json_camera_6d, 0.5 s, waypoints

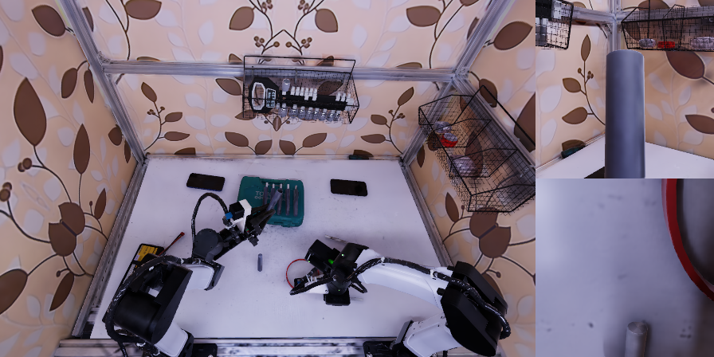R 191 351 849, 1 65 76, 5 -76 64, 23. L 2 87 775, 82 -56 15, 55 66 -52, 13. Camera 909, 3 -63 -77
{"right": {"position": [0.191, 0.351, 0.849], "rotation": [-0.999, -0.034, 0.039, 0.051, -0.763, 0.645], "gripper": 0.023}, "left": {"position": [0.002, 0.087, 0.775], "rotation": [-0.191, -0.508, -0.840, 0.545, 0.657, -0.521], "gripper": 0.013}}

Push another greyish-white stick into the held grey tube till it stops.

{"right": {"position": [0.185, 0.361, 0.869], "rotation": [-0.997, -0.063, 0.033, 0.069, -0.770, 0.634], "gripper": 0.023}, "left": {"position": [0.002, 0.088, 0.775], "rotation": [-0.190, -0.509, -0.840, 0.545, 0.656, -0.521], "gripper": 0.000}}
